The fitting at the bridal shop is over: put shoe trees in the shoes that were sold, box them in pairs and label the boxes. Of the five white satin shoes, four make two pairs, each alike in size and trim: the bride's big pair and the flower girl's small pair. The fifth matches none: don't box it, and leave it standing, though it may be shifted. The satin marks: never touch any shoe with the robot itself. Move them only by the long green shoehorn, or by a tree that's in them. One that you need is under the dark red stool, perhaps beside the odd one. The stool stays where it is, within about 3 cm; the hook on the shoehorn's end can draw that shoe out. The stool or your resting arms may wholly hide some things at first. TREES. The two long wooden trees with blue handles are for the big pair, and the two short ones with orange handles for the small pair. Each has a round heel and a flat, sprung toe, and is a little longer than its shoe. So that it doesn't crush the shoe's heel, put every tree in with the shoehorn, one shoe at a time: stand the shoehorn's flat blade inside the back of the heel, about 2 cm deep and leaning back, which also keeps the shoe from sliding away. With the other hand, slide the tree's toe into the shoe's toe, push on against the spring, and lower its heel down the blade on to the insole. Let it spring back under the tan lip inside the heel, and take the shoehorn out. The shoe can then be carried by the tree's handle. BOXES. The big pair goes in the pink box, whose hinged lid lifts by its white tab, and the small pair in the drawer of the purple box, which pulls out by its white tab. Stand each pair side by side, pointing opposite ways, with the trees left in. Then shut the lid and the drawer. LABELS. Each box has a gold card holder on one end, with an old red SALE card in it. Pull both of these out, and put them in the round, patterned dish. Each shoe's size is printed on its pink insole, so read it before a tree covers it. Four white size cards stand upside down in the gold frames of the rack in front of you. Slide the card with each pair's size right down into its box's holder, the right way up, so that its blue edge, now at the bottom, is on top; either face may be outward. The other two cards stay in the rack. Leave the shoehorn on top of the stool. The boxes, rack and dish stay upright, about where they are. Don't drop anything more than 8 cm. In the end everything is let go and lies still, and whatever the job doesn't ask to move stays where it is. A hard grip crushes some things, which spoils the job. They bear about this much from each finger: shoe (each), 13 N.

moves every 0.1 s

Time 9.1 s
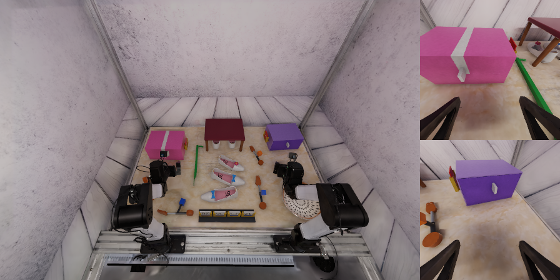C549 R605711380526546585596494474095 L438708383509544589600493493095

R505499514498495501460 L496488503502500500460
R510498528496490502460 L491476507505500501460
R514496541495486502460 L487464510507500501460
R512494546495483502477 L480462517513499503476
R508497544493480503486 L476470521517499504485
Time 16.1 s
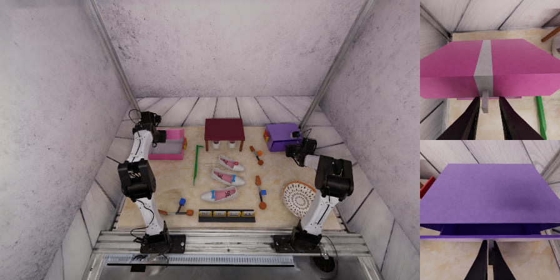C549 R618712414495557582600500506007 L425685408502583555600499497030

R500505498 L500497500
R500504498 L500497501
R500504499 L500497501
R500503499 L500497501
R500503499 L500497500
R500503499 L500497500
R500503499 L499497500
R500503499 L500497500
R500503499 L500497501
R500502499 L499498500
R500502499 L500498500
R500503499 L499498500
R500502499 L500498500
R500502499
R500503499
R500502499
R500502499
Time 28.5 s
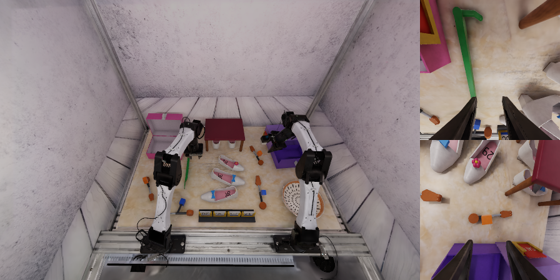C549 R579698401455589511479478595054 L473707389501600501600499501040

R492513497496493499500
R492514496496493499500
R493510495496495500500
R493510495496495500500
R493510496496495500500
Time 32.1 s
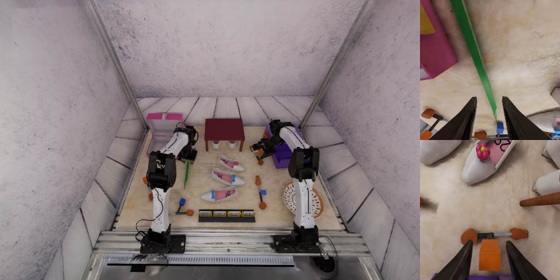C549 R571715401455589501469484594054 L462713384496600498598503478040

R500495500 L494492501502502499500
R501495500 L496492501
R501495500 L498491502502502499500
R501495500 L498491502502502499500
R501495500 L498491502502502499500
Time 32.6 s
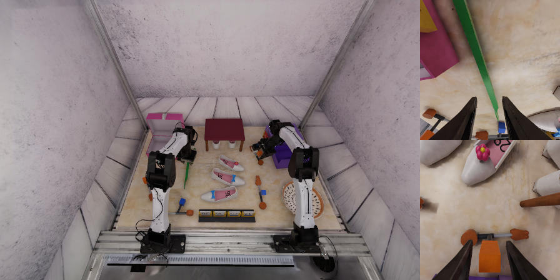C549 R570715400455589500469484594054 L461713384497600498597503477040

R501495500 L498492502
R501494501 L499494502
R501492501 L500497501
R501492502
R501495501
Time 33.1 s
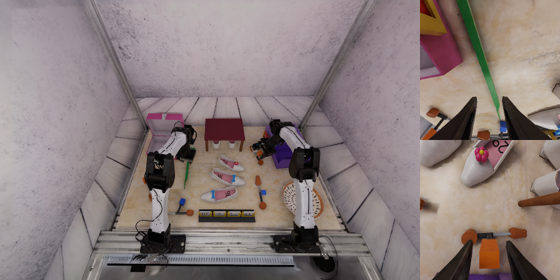C549 R570714401455589502470483594054 L461711384497600500597503476040

hold
R501502500
R501502500
R500502500
hold
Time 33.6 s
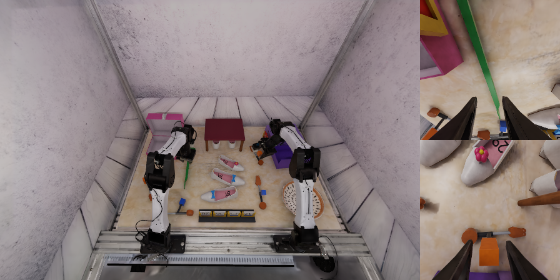C549 R571713401456590502470483594054 L461711385497600500597503476040

hold
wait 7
R500501500500500501460 L500511503501499500500
R500501500500500501460 L500521505502499500500
R500501500500500501464 L500528505
R500501500500500500477 L499533504
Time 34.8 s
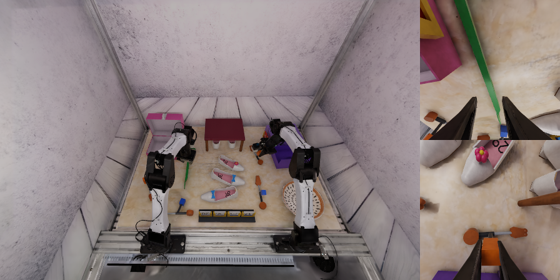C549 R571713400456590502470483594023 L461714385497600502597503476040

R500501500500500500477 L499534502
R500501500500500501477 L498536499499499500500
R501492497499500500490 L497533495497499500500
R501485495498500500490 L497527496497499500500
R501481494 L498521498
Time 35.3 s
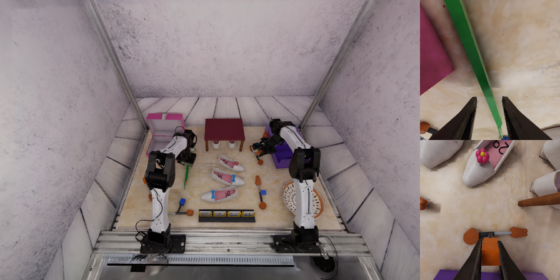C549 R571712400456590502470484594023 L460721385497600502597503476040

R501478495 L498517498
R501480496 L498516496497499501500
R501481497 L498516495497499501500
R501483498 L498516495496499501500
R501488497 L498516495496499501500
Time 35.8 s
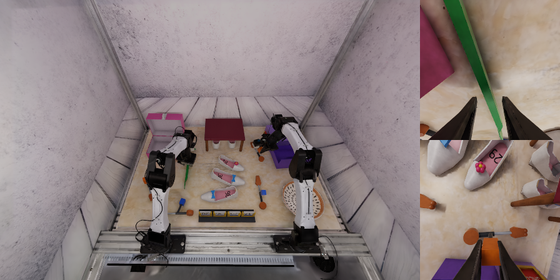C549 R571704401456590504470482594023 L460722386497600502597503476040

R501492496498500500490 L498514495497499501500
R501495498 L498508497
R501498498 L499502499
L500499502
R501502498 L500499502
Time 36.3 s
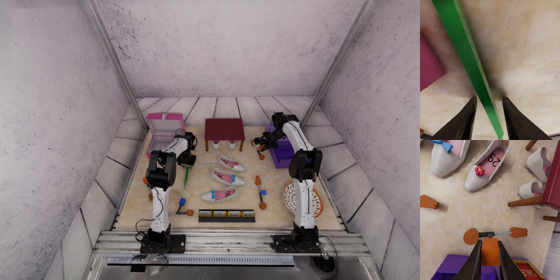C549 R571701401456590504470481594023 L460725384497600500597503477040

R501504497
R501504498
R501503499
R501502499
hold
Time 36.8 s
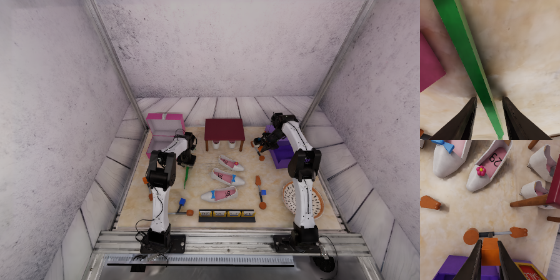C549 R571703400456590502470483594023 L460725384497600500597503477040

hold
hold
L500499500500500500460
L500499500500500500460
L500499500500500500482
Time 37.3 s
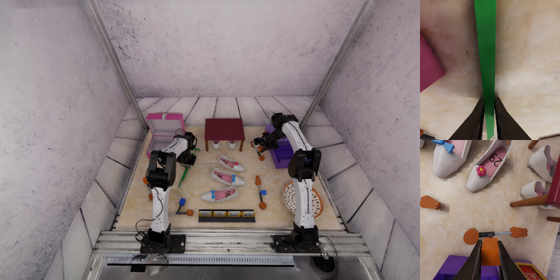C549 R571703400456590502470483594023 L460725384497600500597503477013

L500499500500500500488
L500499500500500500488
L500499500500500500488
hold
hold
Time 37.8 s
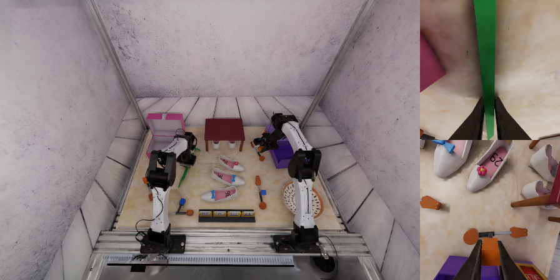C549 R571703400456590501470484594024 L460725384497600500597503477013

R494495500499507503490
R489492499496514506490
R486488499496518508490 L500484498499500500490
R483478503498519509490 L499469495498500500490
R482472505501518509490 L499456494497500500490
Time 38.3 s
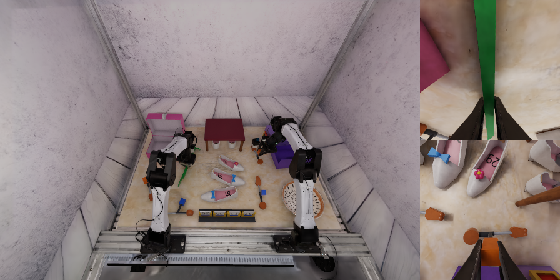C549 R569705398453588500485493599024 L460722384497600499597503477013

R483473507502514508490 L499461492
R481476505500516508490 L498457491
R480478504499518509490 L498453491
R482479502499516509490 L499455494
R479475504499519510490 L502453499505500498490
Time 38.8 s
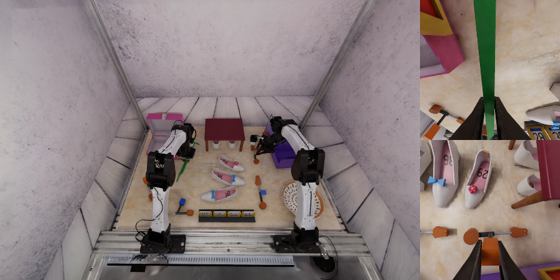C549 R564703396448585504505498600024 L460708385497600497597503477013

R478473507499521512490 L505455500506500497490
R476473505498524513490 L512459502513499493490
R474472505497526513490 L518462507519498489490
R474471507497527514490 L524467506523498486490
R473469509498527514490 L529470513526498484490
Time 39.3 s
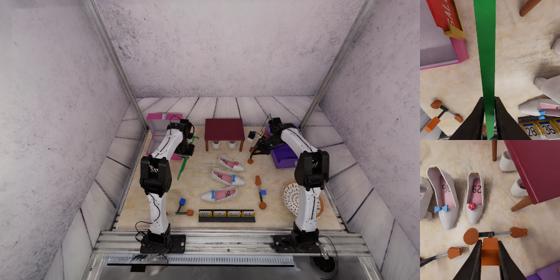C549 R558700394443581512533510594024 L462698384504599510598498481013

R474470510498527514490 L532474518528498483490
R475470510498527514490 L536474521529498482490
R475469510498527515490 L536472522530498481490
R475469510498527515490 L536469524531497481490
R476468511498527515490 L536466525532497481490
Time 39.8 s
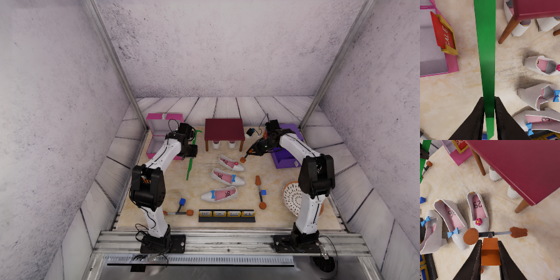C549 R550696392440577522559525577024 L471695386519591536598486484013

R476467512499527514490 L536463526533497481490
R477467512499528513490 L536461526533497480490
R479468513499528513490 L535459525534497480490
R480468513500529513490 L535457525534497480490
R481468514500529513490 L535454524535498480490
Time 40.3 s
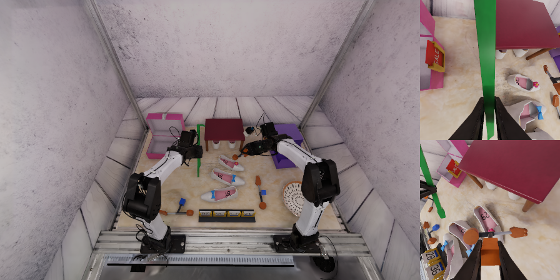C549 R542692390440573532576540552024 L481692390532573561595473483013

R482467514500529513490 L534451524535497480490
R481465514500529513490 L533449522536497480490
R482465514500530513490 L532446521536496479490
R482465513500530513490 L530444519537496479490
R483466513501530513490 L528442518537495479490
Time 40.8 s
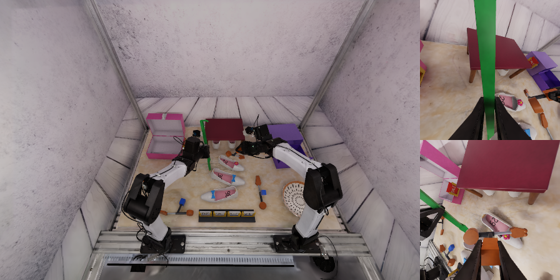C549 R534689390445572542583551521024 L493686395541545579589462476013

R484466513501530513490 L527445517537495479490
R484465512501531514490 L526452515535495480490
R485464512501531514490 L524459512533495480490
R484462512501531514490 L516468507529496483490
R484460513502531515490 L508474503526496484490
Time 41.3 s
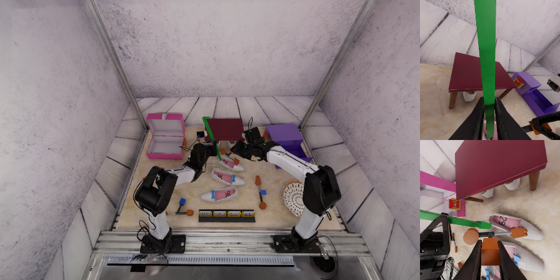C549 R527687388454573550580558488024 L502682401542513590583455467013

R486460515503528514490 L502488500519497489490
R489464516505524512490 L501496498514498492490
R493470516505520510490 L502501496509499495490
R495475515506516508490 L502497495508500496490
R495482516507511506490 L502493495507500497490
